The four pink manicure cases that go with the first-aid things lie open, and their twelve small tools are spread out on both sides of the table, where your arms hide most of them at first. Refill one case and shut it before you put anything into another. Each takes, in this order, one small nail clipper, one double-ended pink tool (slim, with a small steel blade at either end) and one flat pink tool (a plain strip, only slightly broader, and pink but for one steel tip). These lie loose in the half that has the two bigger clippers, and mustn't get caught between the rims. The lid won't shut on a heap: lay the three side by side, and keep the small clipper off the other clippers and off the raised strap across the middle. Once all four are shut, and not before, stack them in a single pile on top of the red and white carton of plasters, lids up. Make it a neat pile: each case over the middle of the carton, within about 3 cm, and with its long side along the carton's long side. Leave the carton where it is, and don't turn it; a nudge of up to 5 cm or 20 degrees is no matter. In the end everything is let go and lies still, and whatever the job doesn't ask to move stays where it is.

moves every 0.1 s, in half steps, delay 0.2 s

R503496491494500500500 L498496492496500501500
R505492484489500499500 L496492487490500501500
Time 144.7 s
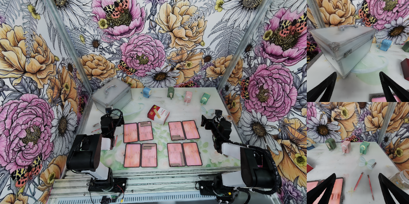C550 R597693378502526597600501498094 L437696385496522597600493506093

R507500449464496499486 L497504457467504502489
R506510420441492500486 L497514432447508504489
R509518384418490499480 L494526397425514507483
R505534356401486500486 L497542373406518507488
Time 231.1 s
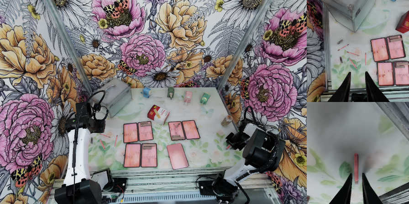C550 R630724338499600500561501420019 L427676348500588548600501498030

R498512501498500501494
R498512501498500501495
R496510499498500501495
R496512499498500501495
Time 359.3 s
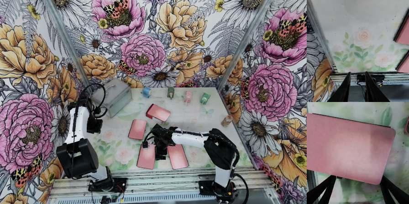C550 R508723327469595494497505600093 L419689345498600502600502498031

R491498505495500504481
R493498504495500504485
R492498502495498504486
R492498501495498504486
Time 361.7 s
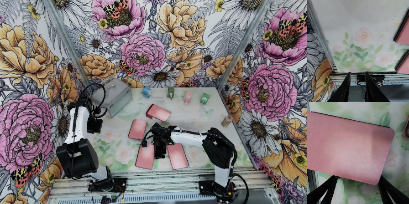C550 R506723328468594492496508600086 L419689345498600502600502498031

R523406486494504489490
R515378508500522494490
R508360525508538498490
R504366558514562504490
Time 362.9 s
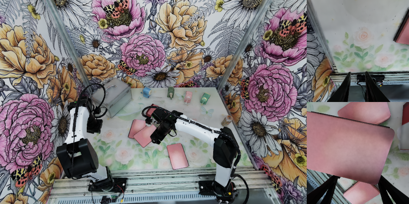C550 R509700342471596507557511581086 L419689345498600502600502498031

R542478598514606491490
R543474595516606491490
R546472592515604489490
R547470590517602488490
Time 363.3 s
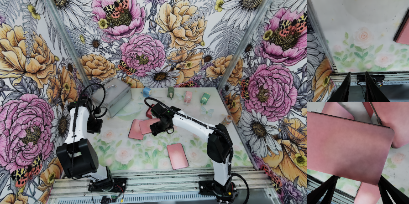C550 R511702355483597516590509542086 L419689345498600502600502498031

R551470589517600486490
R526466603523588495490
R504462618528576504490
R498474608531556505490
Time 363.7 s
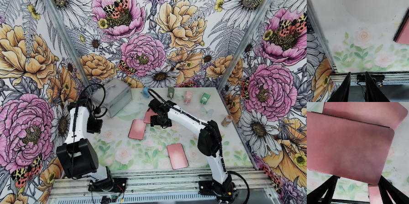C550 R513702367495598520600506499086 L419689345498600502600502498031

R501486590530542503490
R523500552521530493490
R529504533517520488490
R529508526517516488490
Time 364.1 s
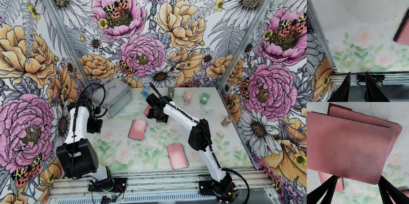C550 R509705378496597525597510476086 L419689345498600502600502498031

R531514526515514489490
R528510523513512489490
R527500519510512493490
R526498517510512493490
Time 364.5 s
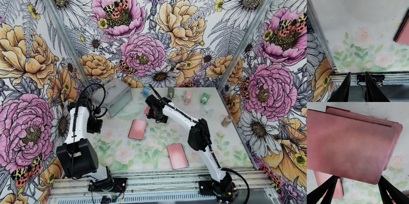C550 R510707380499596529596509474086 L419689345498600502600502498031

R526498517508512493490
R526498517508512493490
R526498517508512493490
R526498517508512493490
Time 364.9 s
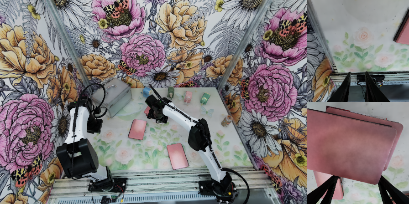C550 R510707380499596529596509474086 L419689345498600502600502498031

R526498517508512493490
R519490513508512493490
R513480508508512493490
R513474508508512493490
R515468508508512493490
R524468517510508493490
R533468525511504494490
R536468535513500494490
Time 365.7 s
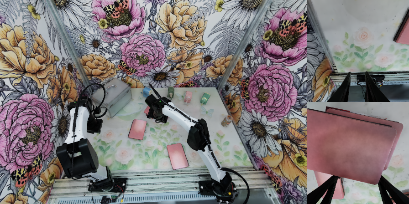C550 R509706380499596528596509473086 L419689345498600502600502498031

R541468542513498494490
R538468540515500493490
R532468536515502495490
R526472529515504495490
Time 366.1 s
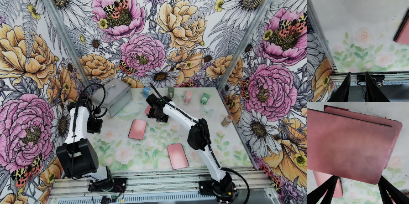C550 R511706381498596527596509475086 L419689345498600502600502498031

R523474526515504495490
R523478526515504495490
R521484527515506495490
R521488527515506495490
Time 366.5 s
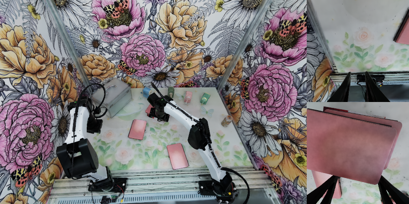C550 R512706381498596526597508476086 L419689345498600502600502498031

R521492525515506495490
R522492524515506495490
R522496522513506496490
R522496522513506494490
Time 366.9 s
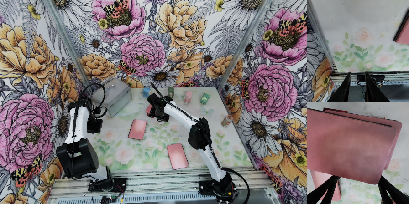C550 R512707382499596528597508476086 L419689345498600502600502498031

R520496523511506494490
R520496523511506494490
R519496521511506494490
R520496523511506494490
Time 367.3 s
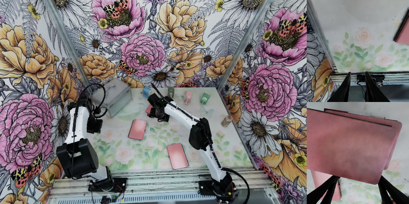C550 R512707382498596529597509476086 L419689345498600502600502498031

R522496522511506494490
R522496522511506494490
R522496522511506494490
R515480514511506494490
R508466504511506494490
R508448506511506494490
R510432505511506494490
R514426512513508494490
R517428514515508493490
R525444519514506491490
R533460525513504489490
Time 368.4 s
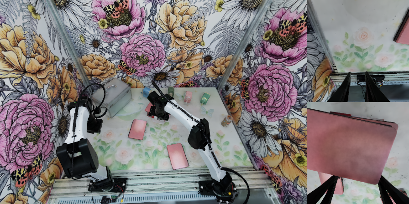C550 R511701382496596527597510476086 L419689345498600502600502498031

R535474531513502488490
R535482537513500489490
R533484538516502491490
R529486533517502493490
